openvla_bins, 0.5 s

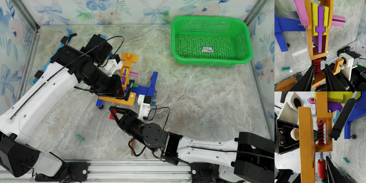R -80 69 666, -78 -52 34, 13 40 91, 31. L -68 10 680, 46 40 79, 85 4 -52, 28. Camera 844, -1 -39 -92

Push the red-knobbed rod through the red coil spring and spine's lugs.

128 128 128 128 128 128 87 129 129 127 129 128 130 78
